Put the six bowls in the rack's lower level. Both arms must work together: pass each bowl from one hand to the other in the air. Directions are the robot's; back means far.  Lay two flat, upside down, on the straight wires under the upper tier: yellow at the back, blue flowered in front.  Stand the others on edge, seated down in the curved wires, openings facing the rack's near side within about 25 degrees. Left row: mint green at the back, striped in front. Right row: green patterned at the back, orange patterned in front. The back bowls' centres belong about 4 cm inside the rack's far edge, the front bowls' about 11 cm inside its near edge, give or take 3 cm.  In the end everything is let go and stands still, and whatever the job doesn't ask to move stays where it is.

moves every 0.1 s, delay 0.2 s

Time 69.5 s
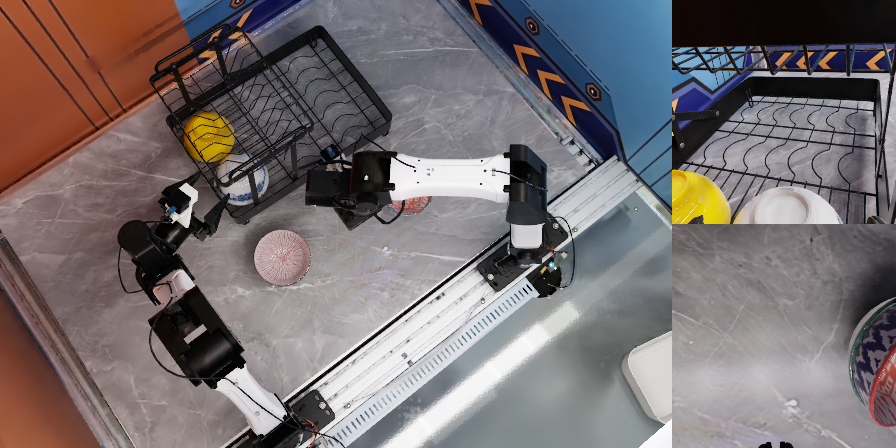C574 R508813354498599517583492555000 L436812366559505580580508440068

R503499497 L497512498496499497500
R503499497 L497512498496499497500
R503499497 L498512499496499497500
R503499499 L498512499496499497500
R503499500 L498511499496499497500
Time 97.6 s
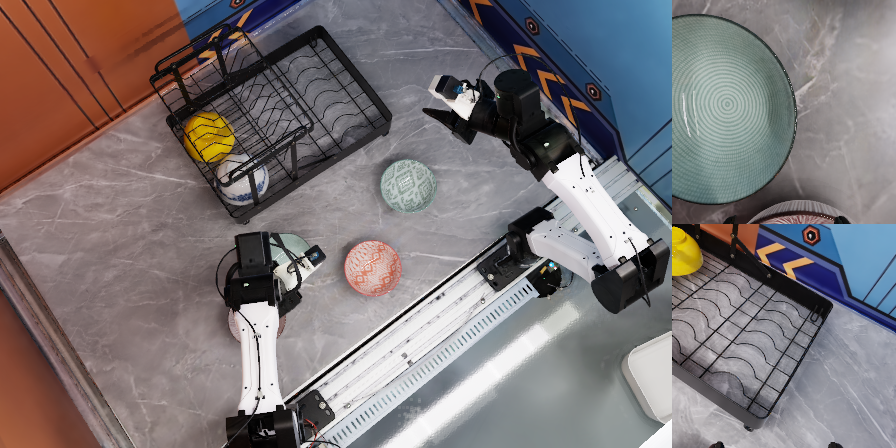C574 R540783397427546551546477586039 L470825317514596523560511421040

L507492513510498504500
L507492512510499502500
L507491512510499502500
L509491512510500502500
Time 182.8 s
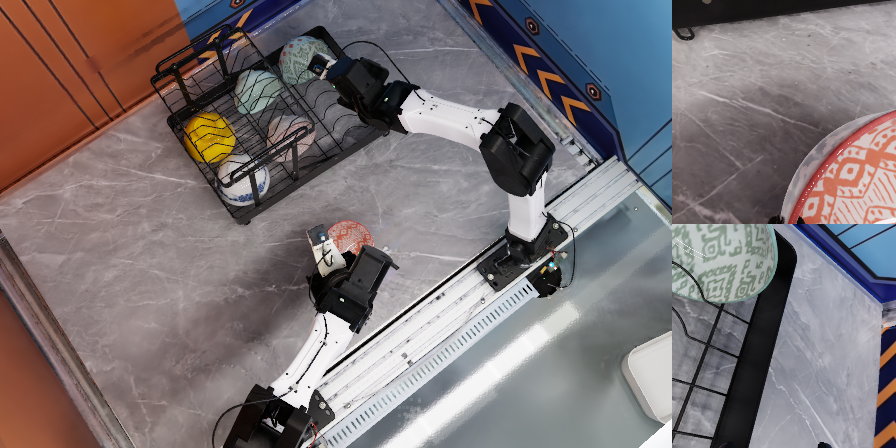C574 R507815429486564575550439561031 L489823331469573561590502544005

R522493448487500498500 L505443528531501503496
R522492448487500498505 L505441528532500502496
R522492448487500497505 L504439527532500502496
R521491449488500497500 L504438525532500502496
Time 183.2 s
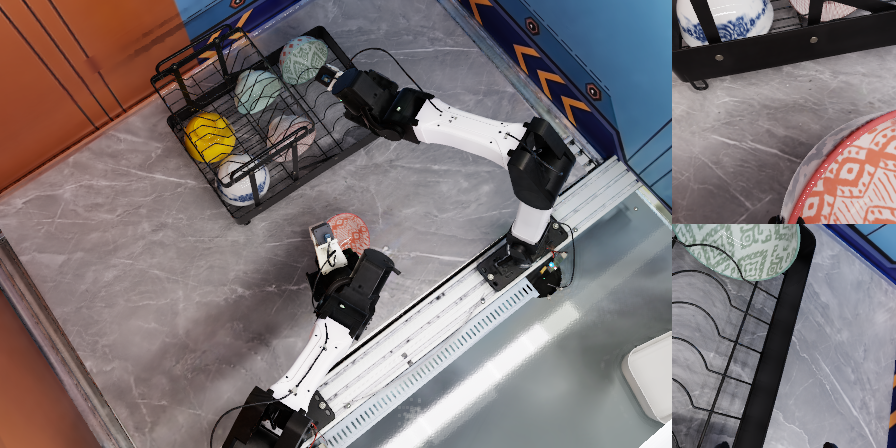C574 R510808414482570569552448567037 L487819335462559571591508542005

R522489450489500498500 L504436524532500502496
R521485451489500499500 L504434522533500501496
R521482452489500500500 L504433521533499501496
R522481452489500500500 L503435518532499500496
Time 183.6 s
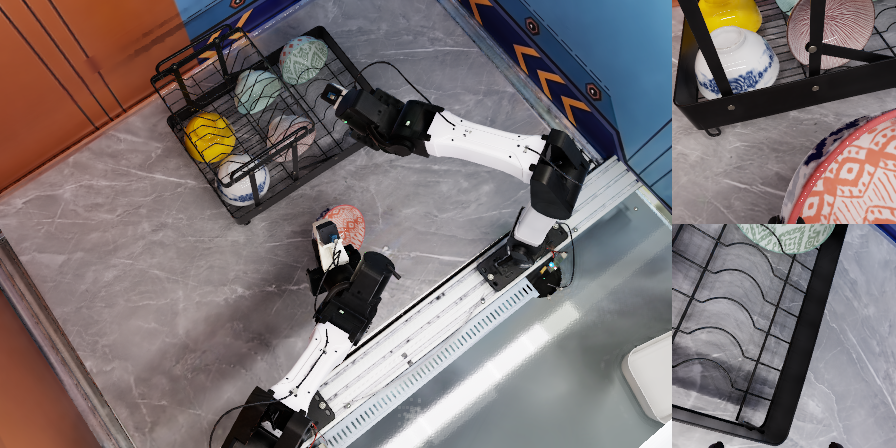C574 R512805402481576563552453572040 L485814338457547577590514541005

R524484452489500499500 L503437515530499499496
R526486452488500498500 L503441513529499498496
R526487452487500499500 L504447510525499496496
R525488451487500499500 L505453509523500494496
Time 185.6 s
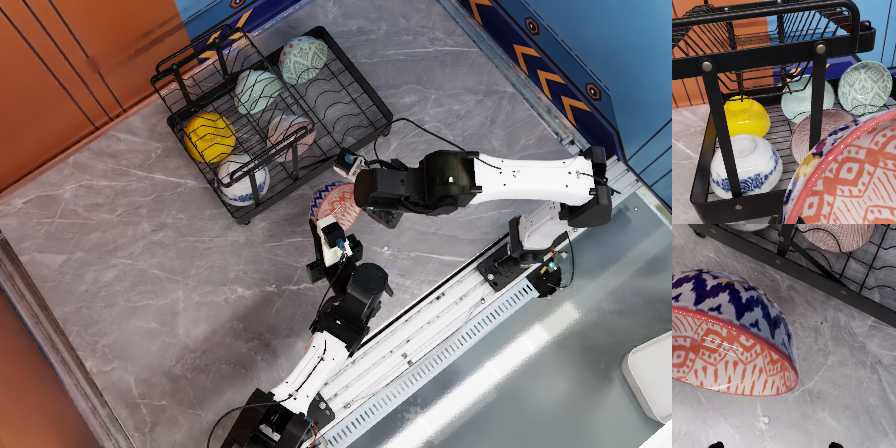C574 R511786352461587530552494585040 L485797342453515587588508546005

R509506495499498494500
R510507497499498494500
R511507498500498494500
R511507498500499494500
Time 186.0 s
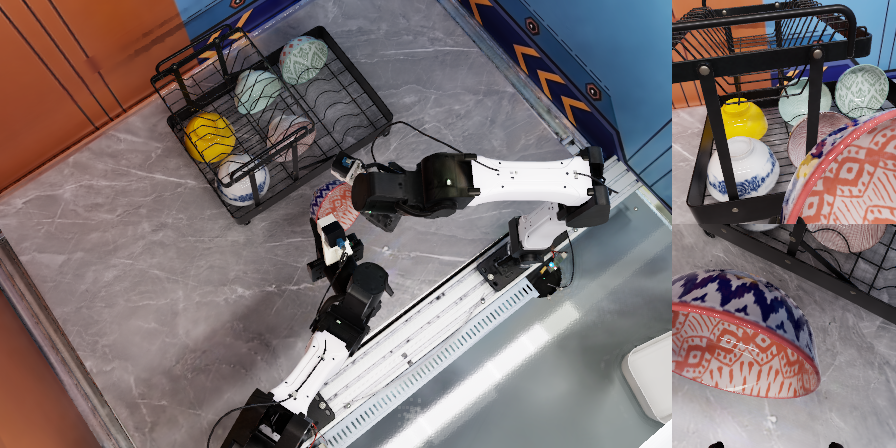C574 R510786350461587529551495586040 L485796343454515588589507545005

R511507498500499494500
R510506498500499494500
R507505499500499496500
R505504499
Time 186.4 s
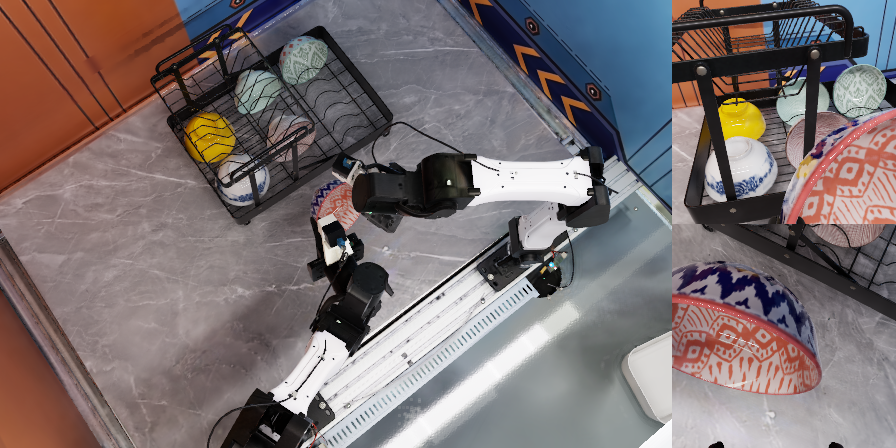C574 R511787350463588529551493586040 L486796343455515588589507545005

R502503500
R501502500
R501502500
R501502500
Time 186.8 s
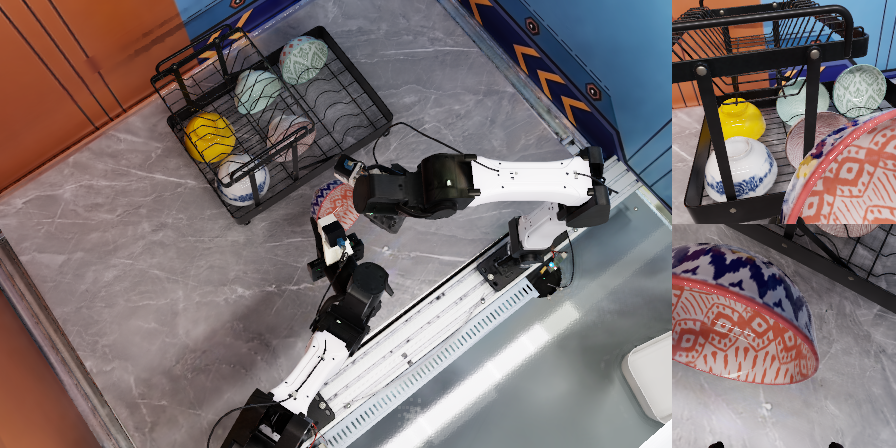C574 R512787350464589528550493586040 L486796343455515588589507545005

R501502500
hold
hold
hold
hold
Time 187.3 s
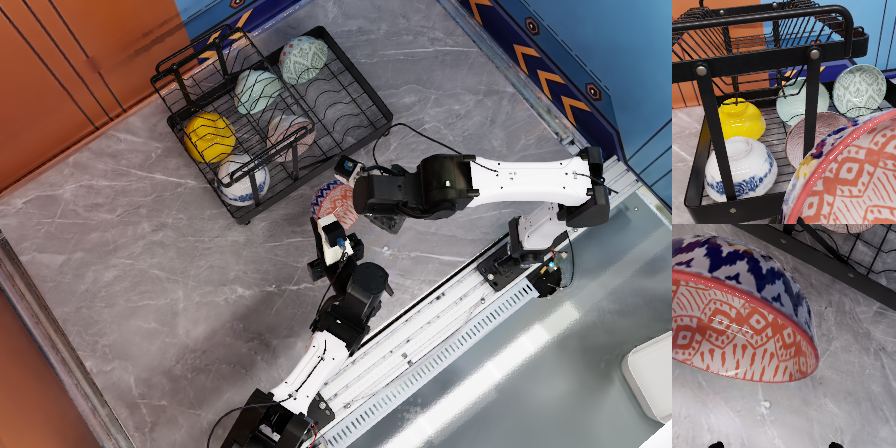C574 R513788350465589528550492586040 L486796343455515588589507545005

R497502502499497500500
R495506503498495500500
R492513511497495499500
R491518518496496499500
R491513515497498500500
R488513512
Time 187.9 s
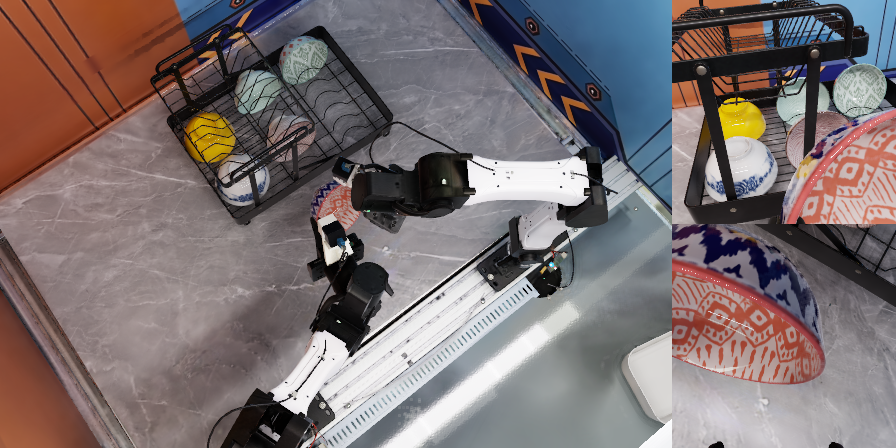C574 R513791351467591525547492588040 L485796343455515588589507545005

R485512509
R484514511499499501500
R485514511
R486513508
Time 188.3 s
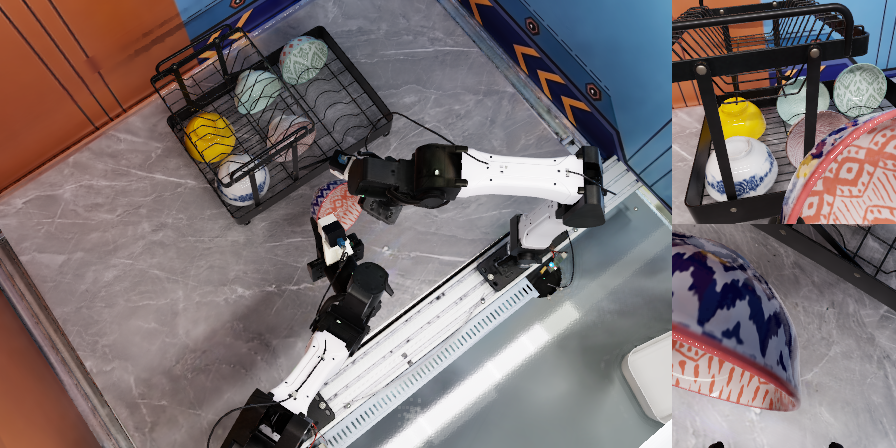C574 R511795355467592523546494589040 L485796343455515588589507545005

R487511506
R488510505500501500500
R489509506
R490510506
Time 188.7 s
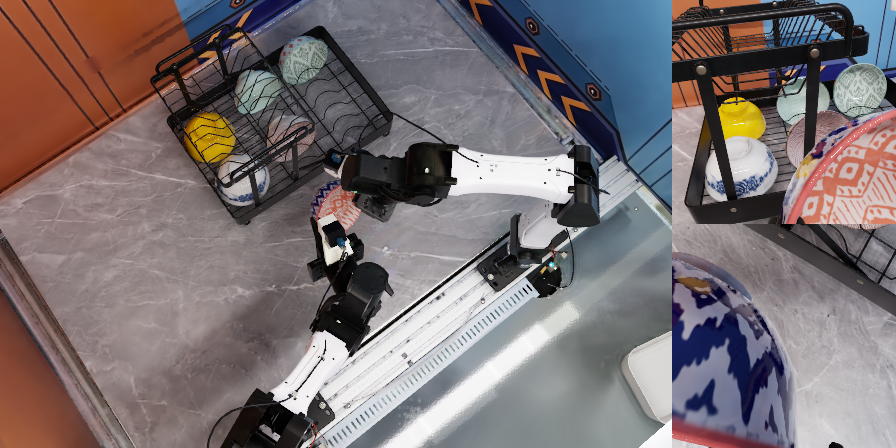C574 R509799357468592523545494589040 L485796343455515588589507545005

R492509506500501500500
R493508506
R494506505500501500475
R495505504500501500475
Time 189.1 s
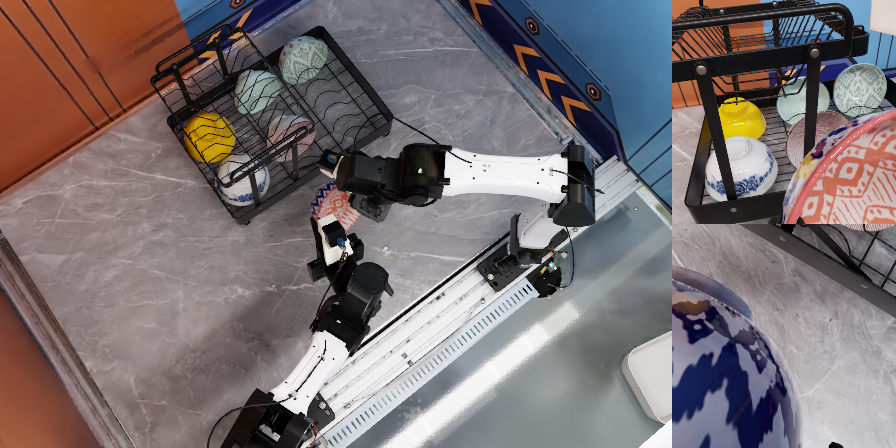C574 R507801357468592523546494589040 L485796343455515588589507545005

R495504504500501500485
R495504503
R495504503
R496503503
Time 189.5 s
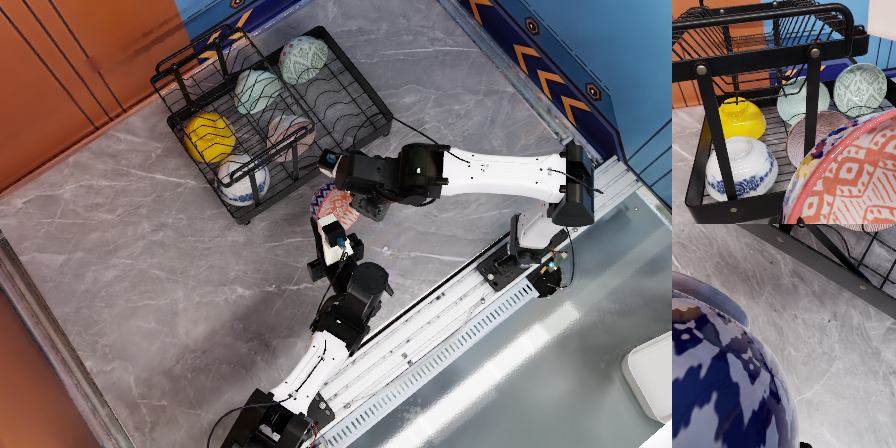C574 R507801358469592523546493589015 L485796343454515588589507545005

R497501502499501500486
R499500501499500500486
R500499500500499500490
R502499502503499499490 L502499501
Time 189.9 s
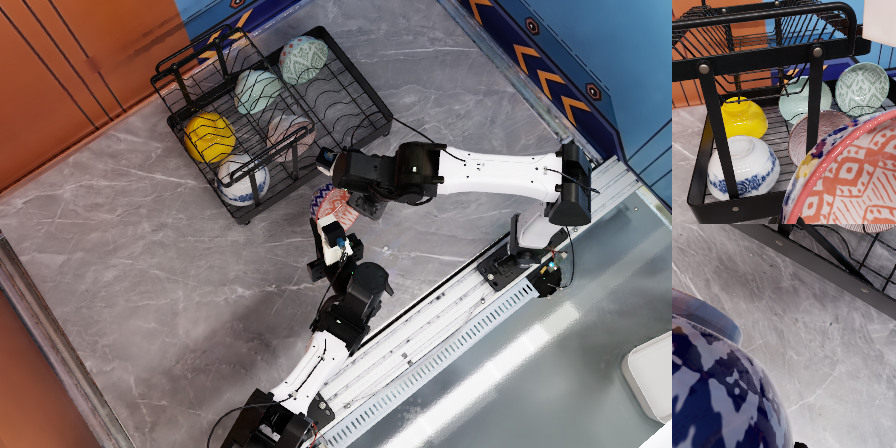C574 R506802358468592522547496588011 L485797343454515587589508546005

R502499502503499498491 L503499501
R502499502503499498491 L503499501
R502499502503499498491 L502499501
R502499502503499498491
R502500502503499498491
R502500501
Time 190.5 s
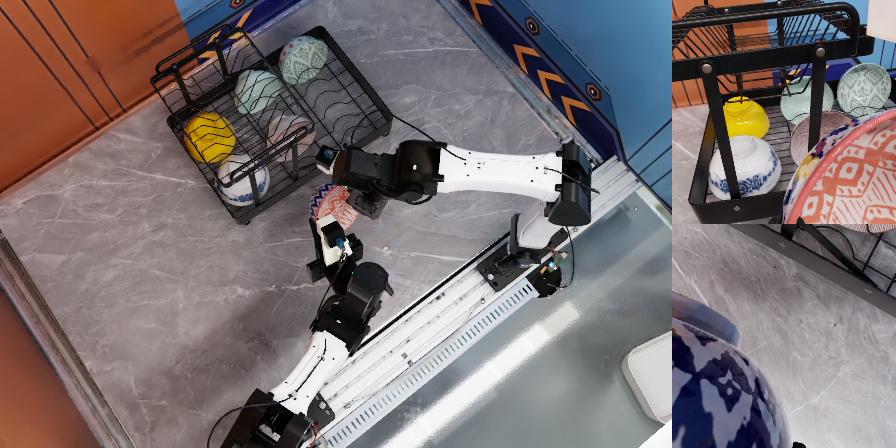C574 R506802359468592521548497588010 L485796343453515587588507546005

R501501501
R501502501
R501502501
R501503501
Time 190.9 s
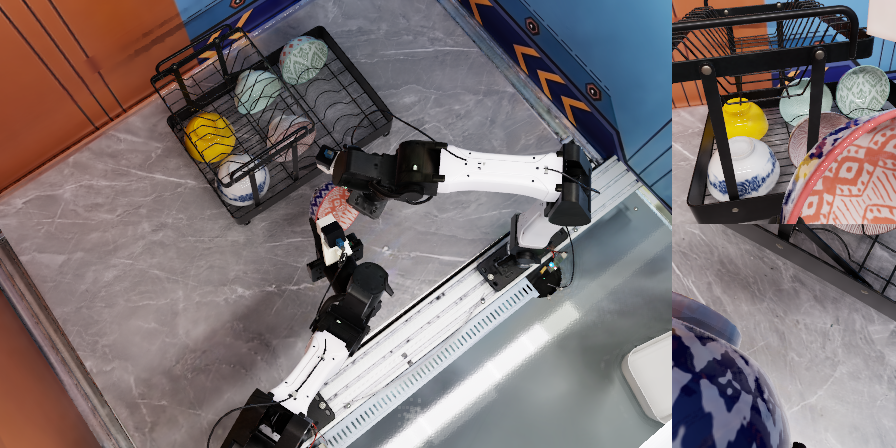C574 R506801359468592522548496588010 L485796343453515587589506546005

R501503501
R501503501
R501503501
R501503500
R502503500
R502502500
R502502500
R502502500 L501500500500500500522
R502502500 L501500500500500500522
R502502499498501500494 L499499499501499500517
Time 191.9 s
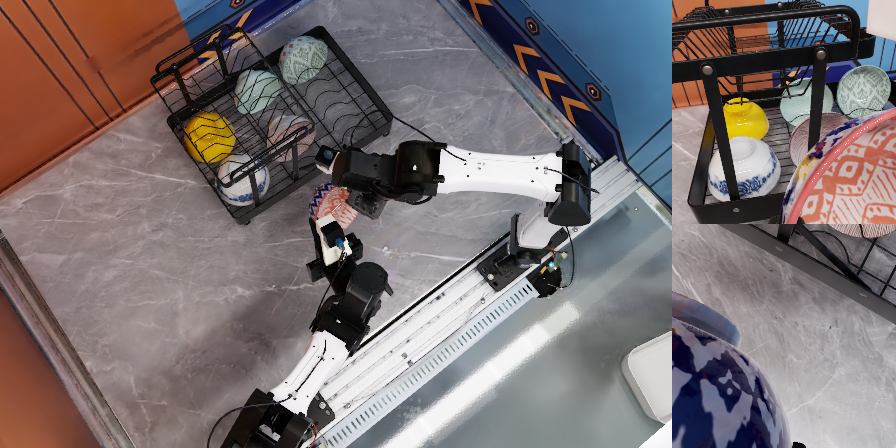C574 R506801359468592524547494588009 L485796343454515587589507546007

R497493497494504506494 L496503497500497499500
R497490496494505508494 L494503496501496499500
R497490495494504508494 L494503496501496499500
R497491495494504507494 L494504497501496499500
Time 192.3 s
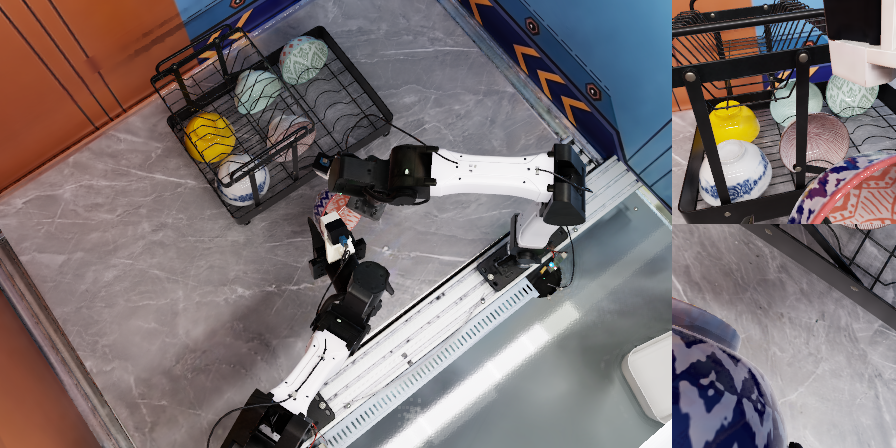C574 R507805360474593526542487590007 L487795344457515589590508543026

R497491496496503506494 L494504497500497499500
R496492498497502505494 L495506497
R496494500499501504494 L497508491497497502500
R497496501 L499510485495496503500
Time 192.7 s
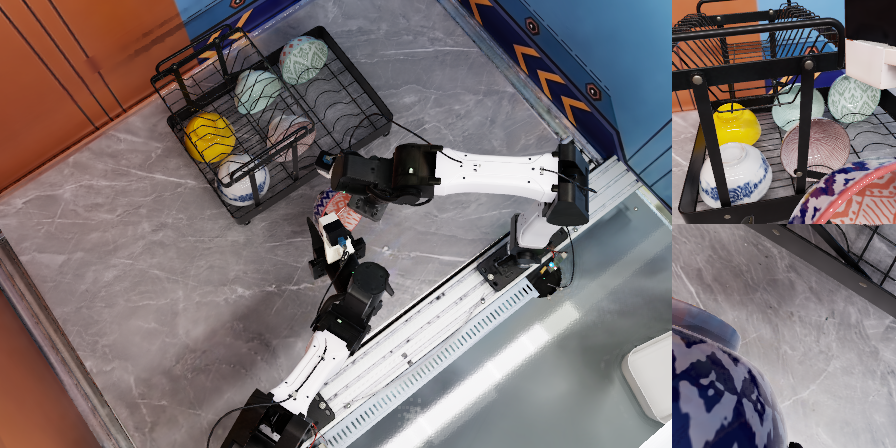C574 R507804358471593523545492589007 L486794343455514588589505545026

R495496510504498503494 L502509473494497504500
R494497520508495503494 L506507464494498504500
R498500533512493502494 L502505458494500504524
R502502542516491502494 L495505457494500504524
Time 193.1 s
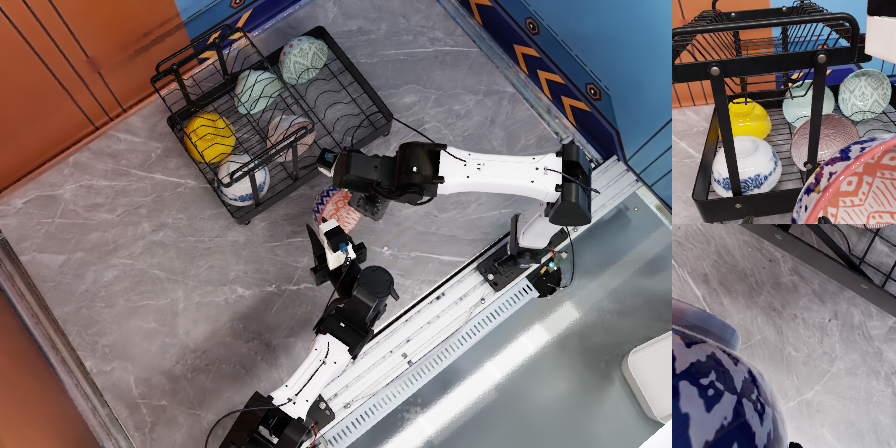C574 R507802359469592523546494589007 L487795339452514586588505548026

R503501540516491501494 L490509463493500505513
R505497541518490501494 L488510466493500505521
R505495541519489502494 L488511468493501505520
R506495541518490502494 L488511470494502505511
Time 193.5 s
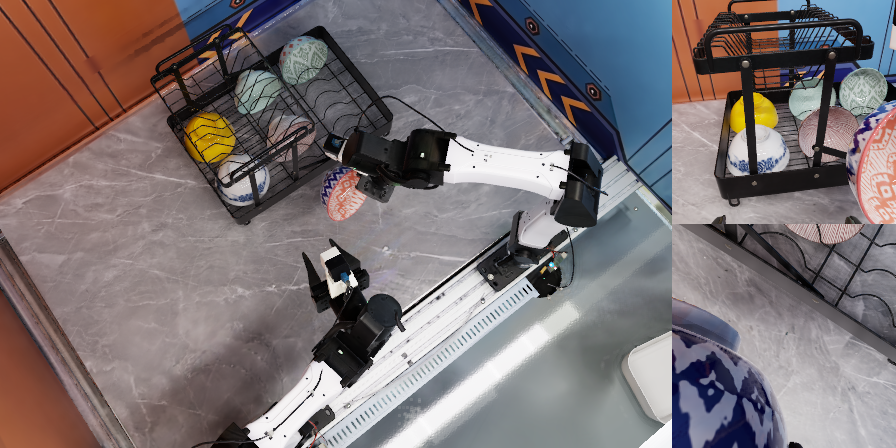C574 R510804371468590531541484590007 L487791326452514587588503548059

R507495544518490501494 L490510476495502505524
R504494546519490502494 L493511483495502505524
R503494545519490501494 L496511488495502505513
R503495541517491501494 L498511493495502505500
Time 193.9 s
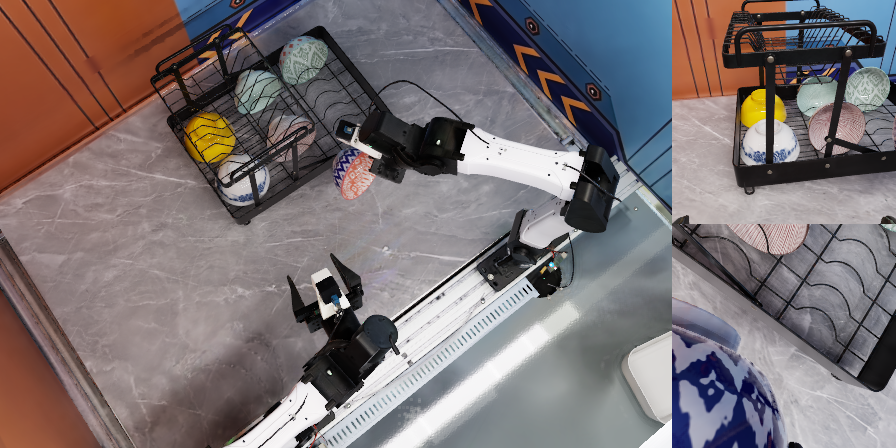C574 R515804382466586539536474589007 L484790319454514587588501547086

R501494536515492501494 L498511495495502505500
R500494531513494501494 L499511497495502505500
R498495525511494501494 L500511498494502505500
R496495521510495502494 L501510498495502505500
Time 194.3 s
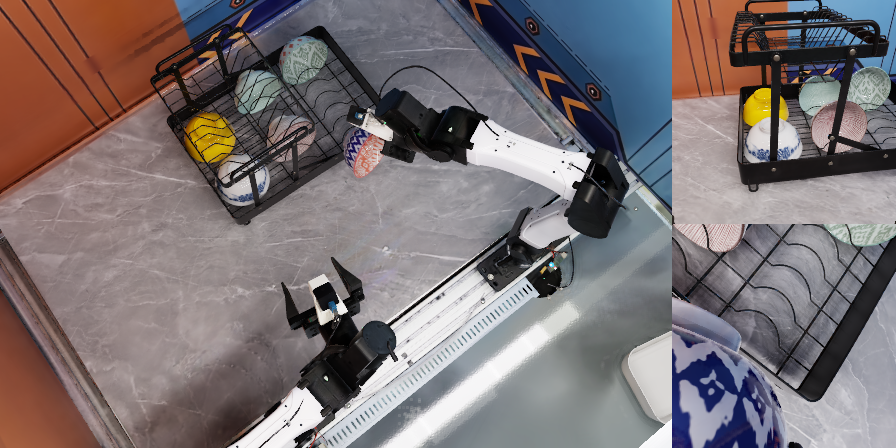C574 R520805394465581547532463587007 L483790317454514588589501546093

R495495515508495502494 L501510499495502505500
R495495513507496503494 L501508499496502504500
R496495511506497503494 L501507500496502503500
R497495511505498503494 L502505500497502503500
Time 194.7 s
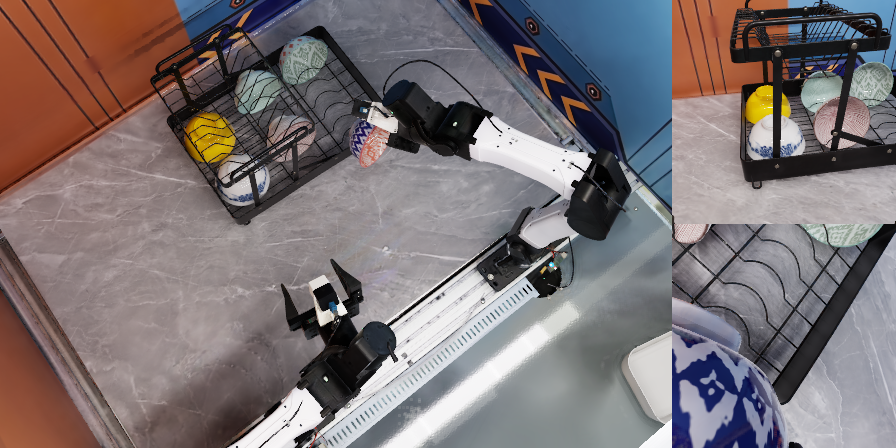C574 R522806399465579551529457586007 L483791316454514587589503546093

R498496511504499502494 L502503501
R498496511504499502494 L502502501
R497497510504499502494 L502501501
R495497507504499502494
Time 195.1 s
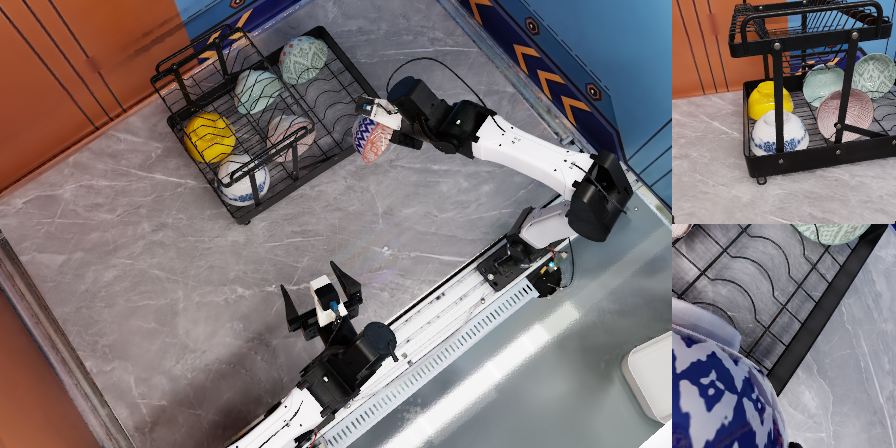C574 R524806401465578552529456585007 L483793316454515588589507545093

R494496505504498502494
R493495505504498503494
R493495505504498503494
R492495505503498503494
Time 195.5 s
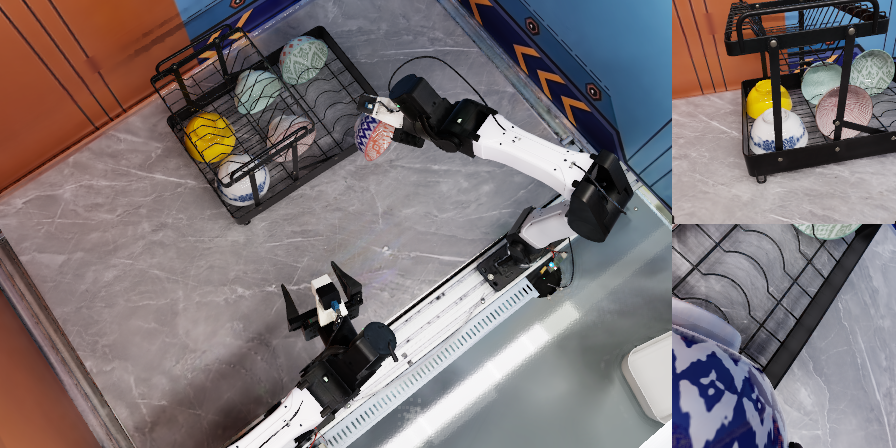C574 R525806402466578553529455585007 L483793316455516588589508544093

R493496504503499502494
R495497503
R497499502
R498500501
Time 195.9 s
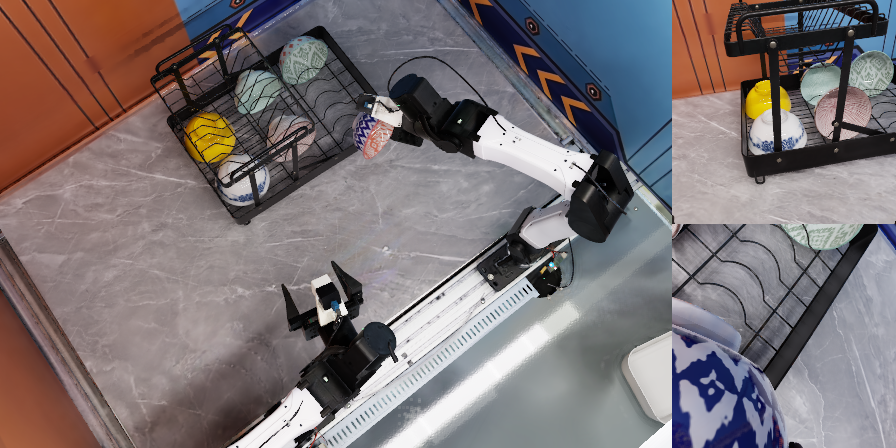C574 R524805403463575555529453584007 L483793316455516588589508544093

hold
hold
hold
hold
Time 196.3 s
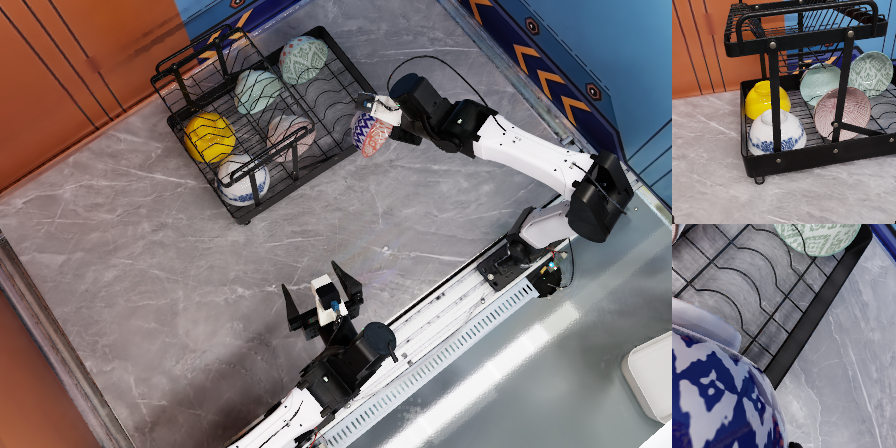C574 R523805404463575555529453583007 L483793316455516588589507544093

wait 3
R497497510504503501494
R494493519509507502494
R487491532515511502494
R482490541519514503494
R484489535516512503494
R482488537519513504494
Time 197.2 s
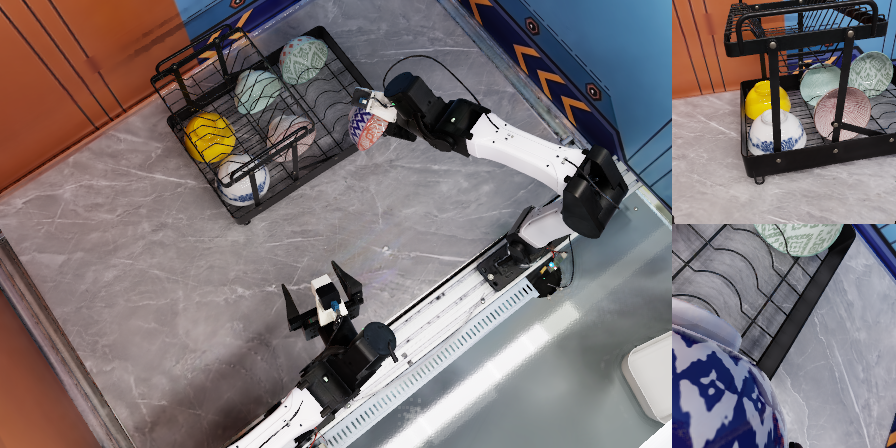C574 R522806408467572561532447579007 L483793316455516588589507544093

R480485540522515506494
R482483534519512506494
R483489533519513505494
R484492533520514505494
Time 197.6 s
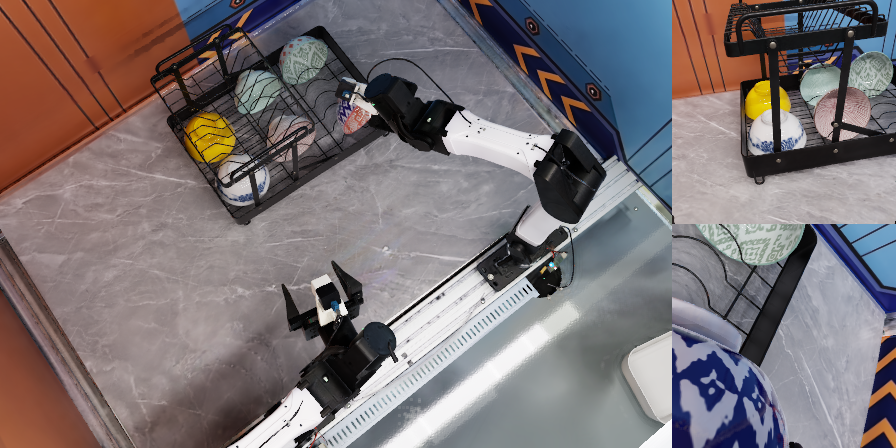C574 R516811419476562575539435566007 L483793316455516588589507544093

R480501529519513504494
R479511523516512502494
R483509514513509502494
R487503510511506503494
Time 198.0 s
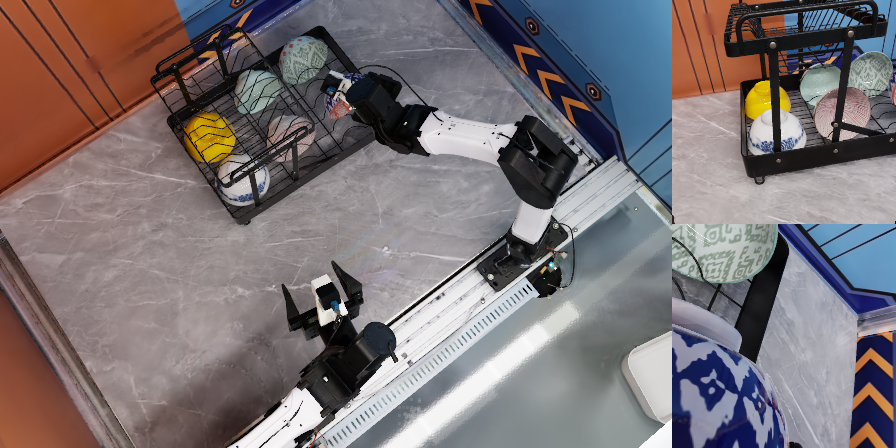C574 R511817425483553583543428555007 L483793316455516588589507544093

R492494508509505504494
R497492507507505504494
R500496505506504503494
R501500504505504502494
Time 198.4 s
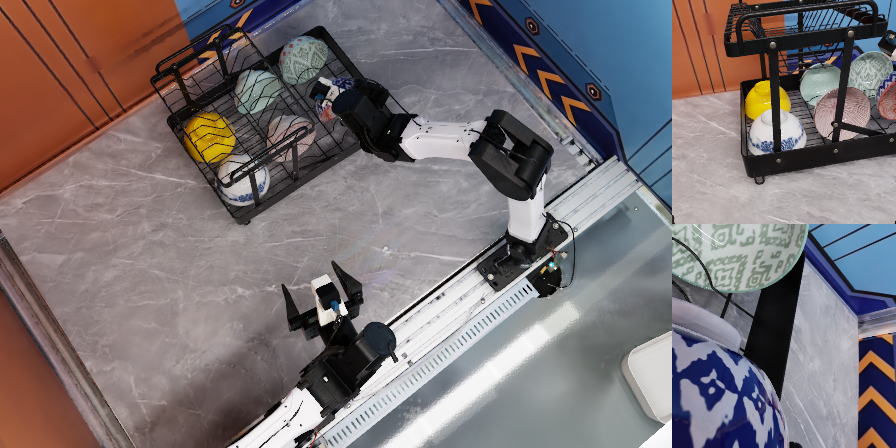C574 R507823427486549586543425550007 L483793316455516588589507544093

R501504503504503502494
R503508501503503501494
R504510500502503500494
R505512500502503499494
